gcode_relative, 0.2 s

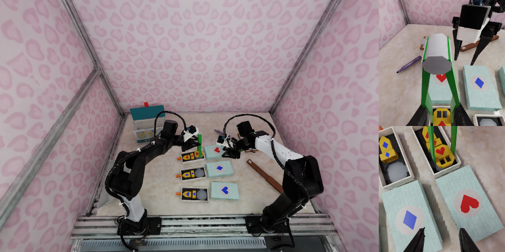R 338 -135 107, 15 55 -82, 96 -26 0, 40. L 373 18 166, 17 -91 -38, -98 -17 -1, 32. Camera -112 66 893, 64 0 -77, -1 -100 0

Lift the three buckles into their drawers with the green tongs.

T1 G91 G1 X0.0 Y0.0 Z0.0 A0.0 B0.0 C0.0 S39.8
T2 G91 G1 X-0.3 Y-0.1 Z0.0 A0.0 B0.0 C0.0 S21.9
